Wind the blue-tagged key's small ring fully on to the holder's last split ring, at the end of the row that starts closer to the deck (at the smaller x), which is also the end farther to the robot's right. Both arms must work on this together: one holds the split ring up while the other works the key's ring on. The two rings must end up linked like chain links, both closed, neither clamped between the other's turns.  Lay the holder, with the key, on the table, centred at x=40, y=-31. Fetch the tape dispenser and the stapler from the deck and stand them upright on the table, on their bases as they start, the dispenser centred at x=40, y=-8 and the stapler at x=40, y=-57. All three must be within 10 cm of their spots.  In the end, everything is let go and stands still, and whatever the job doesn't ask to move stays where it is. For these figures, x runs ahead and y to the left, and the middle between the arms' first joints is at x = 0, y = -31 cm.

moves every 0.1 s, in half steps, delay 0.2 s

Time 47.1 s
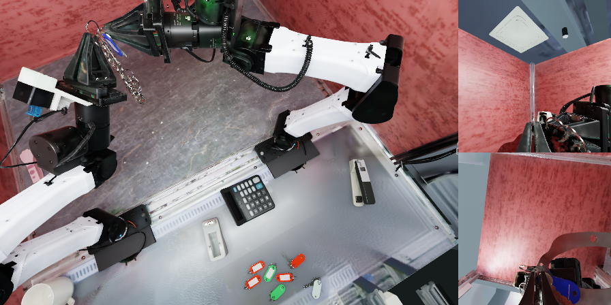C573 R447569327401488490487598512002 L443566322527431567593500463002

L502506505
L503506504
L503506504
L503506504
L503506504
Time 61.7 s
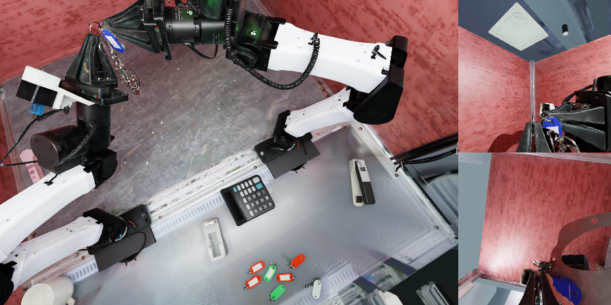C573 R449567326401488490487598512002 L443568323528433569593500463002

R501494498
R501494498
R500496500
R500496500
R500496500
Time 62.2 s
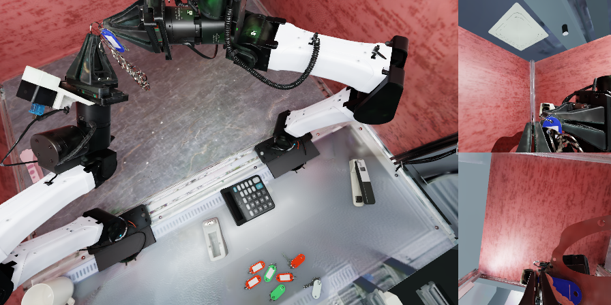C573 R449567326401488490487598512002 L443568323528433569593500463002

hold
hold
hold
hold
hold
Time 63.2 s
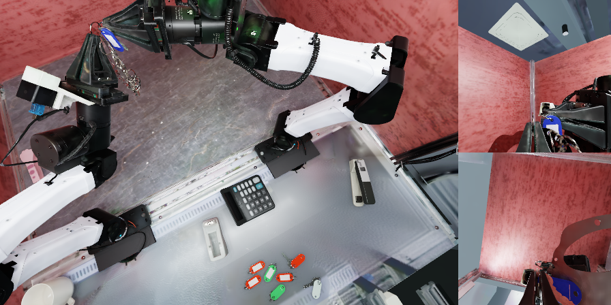C573 R449566326401488490486598513002 L443568323528433569593500463002

hold
hold
hold
hold
hold
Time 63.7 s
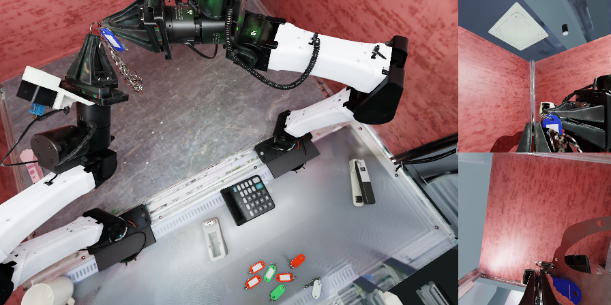C573 R449566326401488490486598513002 L443568323528433569593500463002

hold
hold
hold
hold
hold
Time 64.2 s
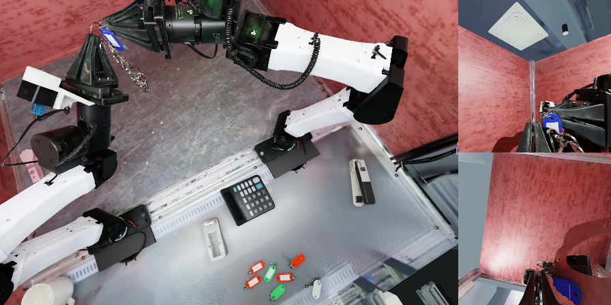C573 R449566326401487490486598513002 L443568323528433569593500463002

hold
hold
hold
hold
hold
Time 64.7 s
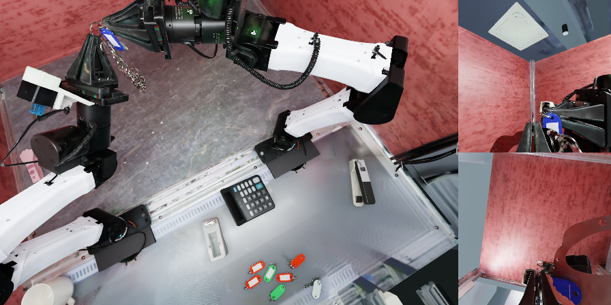C573 R449566326401487490486598513002 L443568323528433569593500463002

hold
hold
hold
hold
hold
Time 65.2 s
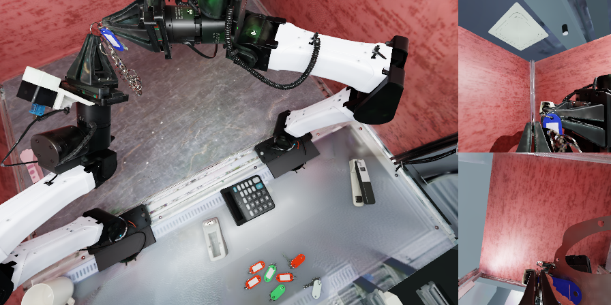C573 R449566326401487490486598513002 L443568323528433569593500463002

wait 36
R502500501509504500500 L500500500484500505500
R504502500515506501500 L500500500469500511500
R504502500522510500500 L500498500457500518500
R507504504527512501500 L502502505449500520500
R508504502530514500500 L506512519440500523500
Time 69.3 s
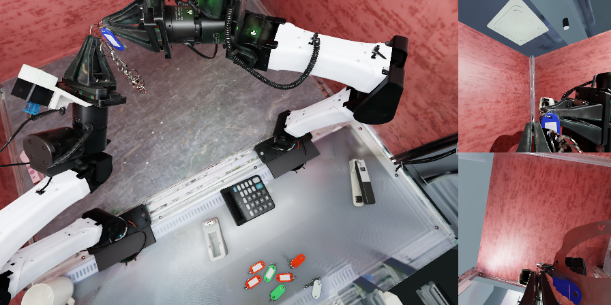C573 R449566326401487491486597518002 L443566320530440574593500463002

R509504500530514500500 L509528525435500525500
R510504498530514500500 L511538526431500527500
R509506500530514500500 L509540521431500527500
R508508502528514499500 L506538514434500526500
R506512501529514497500 L501534507437500526500
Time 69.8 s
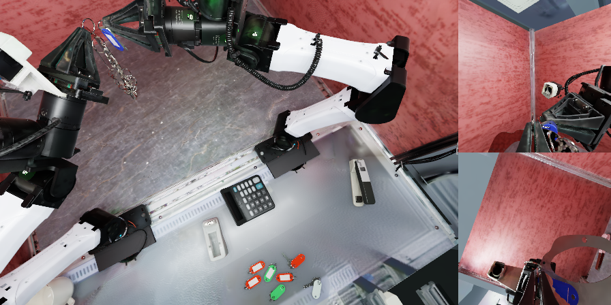C573 R449566326401487495486592537002 L443564322536470588593501463002

R505514498529514497500 L502534505438500524500
R505516498529514497500 L502534505438500524500
R505516498529514497500 L501534503438500524500
R504520500529514497500 L498532499438500524500
R503524499530516495500 L498530495438500524500
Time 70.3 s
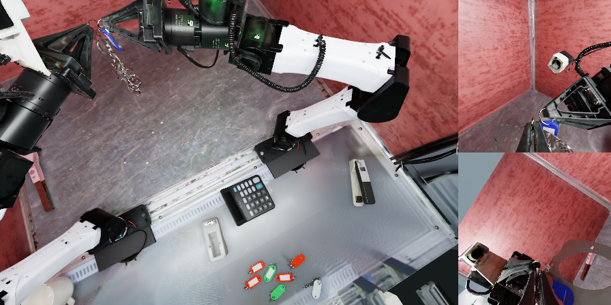C573 R449565326401487498488584552002 L444564323537503593593501463002

R501526498530516495500 L497530492439500522500
R501522498529516497500 L497532489440500523500
R503520499529516497500 L496534486440500523500
R503518499529514497500 L494532486439500522500
R502518496529514497500 L493530483439500522500
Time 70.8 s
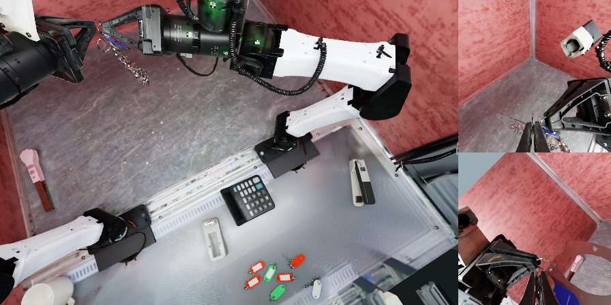C573 R449567325401487503493572569002 L444565325534542584593501462002

R501518498522510498500 L492530480455500517500
R501522498513506498500 L490534477469500511500
R500522500506504497500 L487532473481500506500
R502516501 L491512482490498502500
R503512499 L497502489
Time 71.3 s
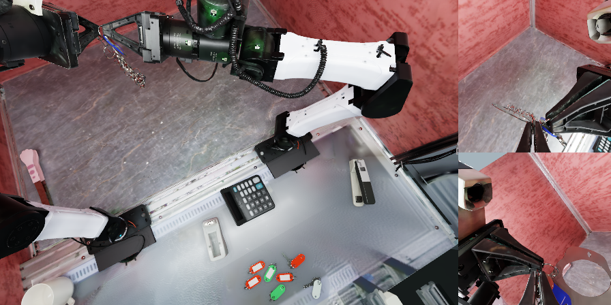C573 R449567324401487507497563578002 L444568324528565571593501462002

R503512499 L497498492
R503510499 L497494496
R504502500 L498492499
R505496498 L500490500
R503496499 L500492500
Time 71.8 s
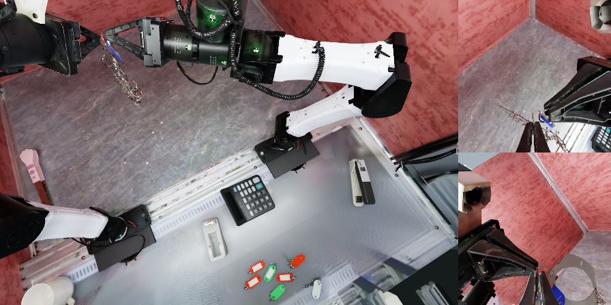C573 R449569324401488507498562578002 L444570323528567569593501462002

hold
hold
R498504499 L501504503
R497504501 L502504501
hold
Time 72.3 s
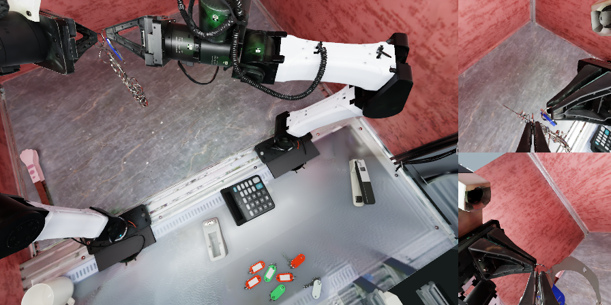C573 R449568324401487508498562578002 L443568323528565570593500463002

L501504503
L501504503
hold
hold
hold
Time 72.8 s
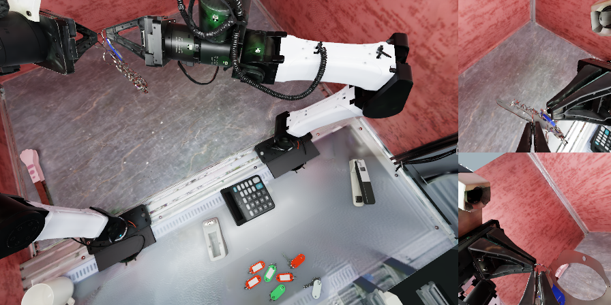C573 R449568324401487508498562578002 L443568323528565570593500463002

hold
hold
hold
hold
hold
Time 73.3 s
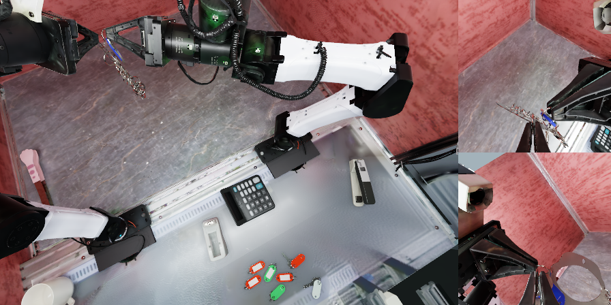C573 R449568324401487508498562578002 L444569323528566570593500463002

hold
hold
hold
hold
hold
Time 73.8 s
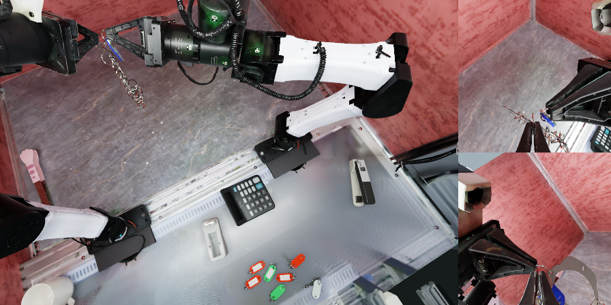C573 R449569324401487508498562578002 L444569323528566570593500463002

hold
hold
hold
hold
hold
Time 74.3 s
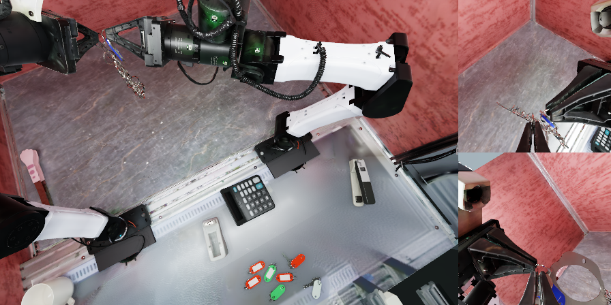C573 R449569324401487508498562578002 L444569323528565570593500463002

hold
hold
hold
hold
hold
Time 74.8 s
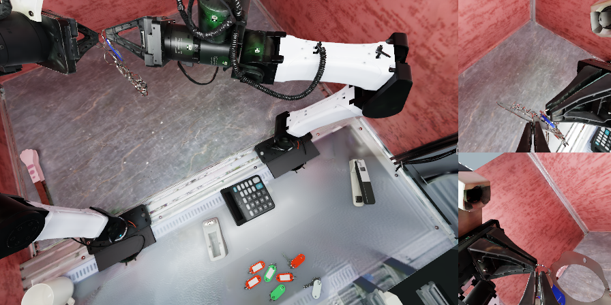C573 R449569324401487508498562578002 L444569323528565570593500463002

hold
hold
hold
hold
hold
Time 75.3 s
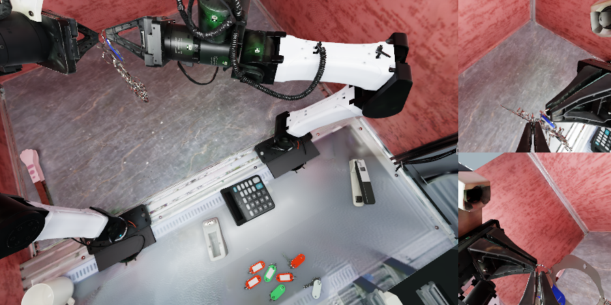C573 R449569324401487508498562578002 L444569323528565570593500463002

hold
hold
hold
hold
hold
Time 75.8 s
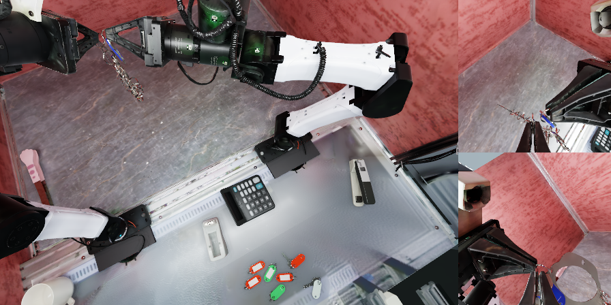C573 R449569324401487508498562578002 L444569323528565570593500463002

hold
hold
hold
hold
hold
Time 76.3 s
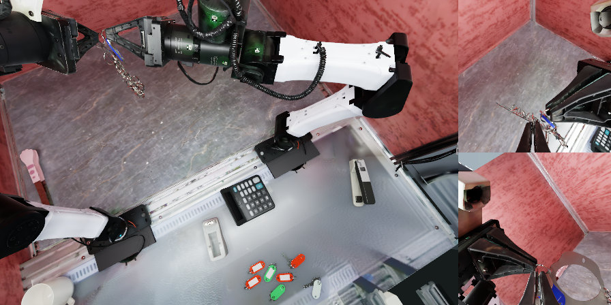C573 R449569324401487508498562578002 L444569323528565570593500463002

hold
hold
hold
hold
hold
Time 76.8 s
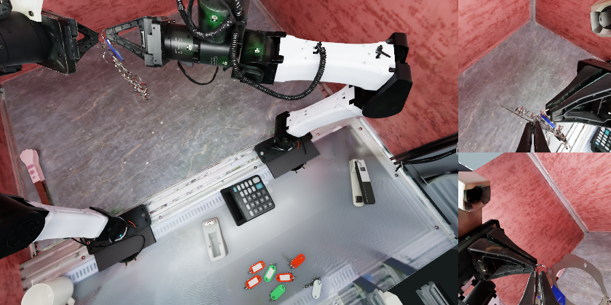C573 R449569324401487508498562578002 L444569323528565570593500463002

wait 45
R498500499
R496500500503500499500
R493500501505500498500
R493500501507502499500
R495496502508502502500
R496492503505502503500
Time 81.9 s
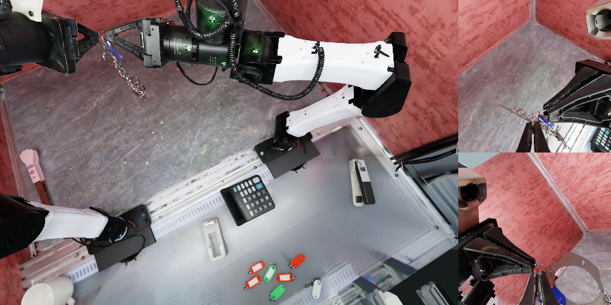C573 R448570324401488508499562578002 L444569323528566570593500463001

R495490504505500503500
R495488504
R496488503504500505500
R500486504504500505500
R501488507499500506500
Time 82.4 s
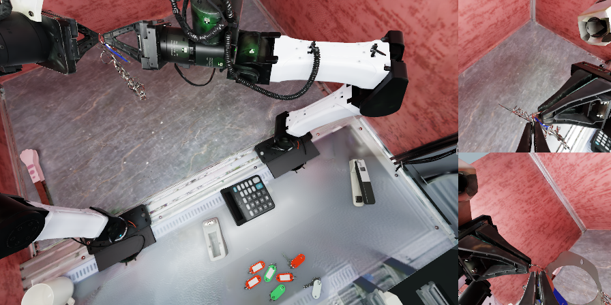C573 R447571325401490507500561579002 L444569323528566570593500463001

R503488508496500507500
R503490508487500507500
R503492508482498509500
R504496509477498508500
R503498511473498508500
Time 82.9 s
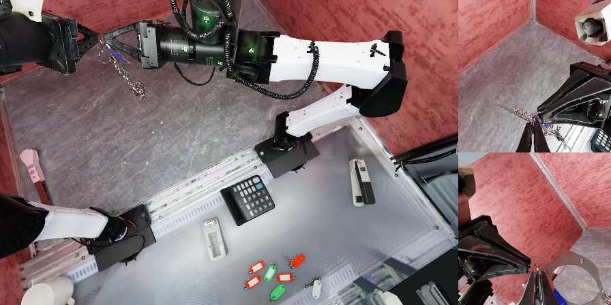C573 R447571325401490506498564577002 L443569323528566570593500463001

R503502511473500508500
R504504514471500507500
R504506514474500507500
R506508514474500507500
R506508514482502504500
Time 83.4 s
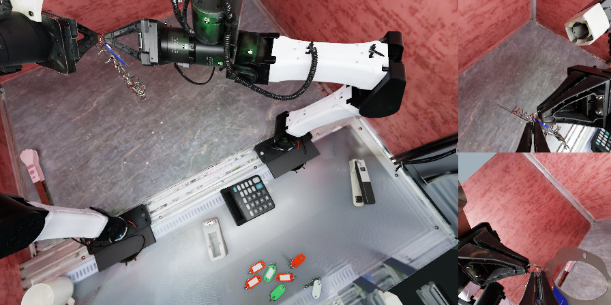C573 R447572325401489505495576565002 L443569323528566570593501463001

R506504514489504503500
R507500513495504504500
R507500513498506504500
R507500513498506504500
R507500513498506504500
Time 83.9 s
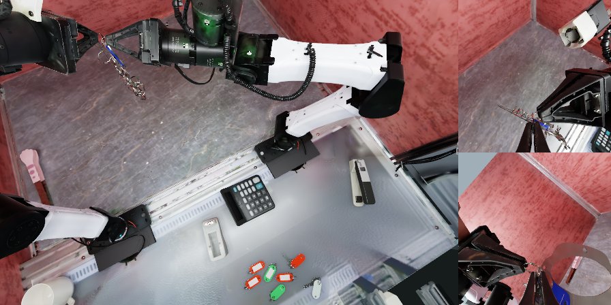C573 R447573325401489504494580560002 L443569323527566570593501463001

R505500512498506504500
R503500511
R502500510
R499502506
R498504504
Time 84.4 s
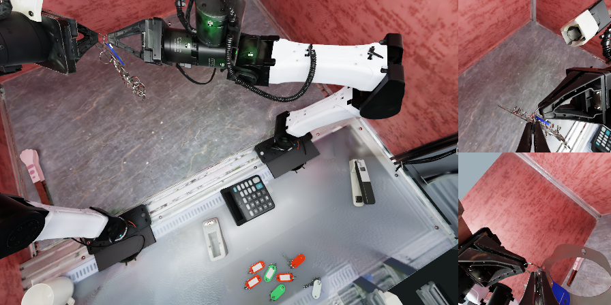C573 R448572326401487506493580559002 L443569323527566570593501463001

R498504504
R498504504
R498504499
R497502489
R498502487501494498500 L495500502
